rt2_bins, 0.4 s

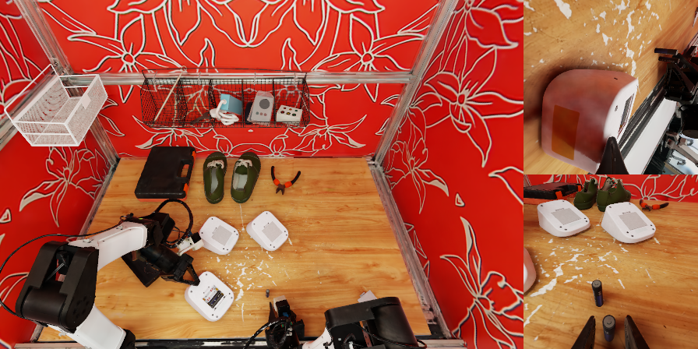R 133 -90 36, 93 23 -30, 24 -97 0, 25. L 192 146 67, -27 -66 -70, -25 -65 71, 0. Camera -110 -45 873, 67 0 -75, 0 -100 0

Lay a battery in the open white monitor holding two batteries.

0 128 128 128 128 128 128 255 128 128 128 128 128 128 255
